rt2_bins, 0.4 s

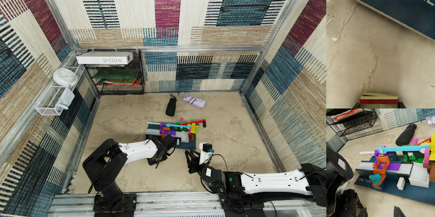R 181 -57 168, 87 43 -26, 30 -86 -42, 29. L 211 111 17, 20 7 -98, 33 -94 0, 35. Camera -109 69 863, 63 0 -78, -2 -100 -1

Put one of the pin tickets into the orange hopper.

0 128 128 128 128 128 128 172 129 127 140 129 129 128 163
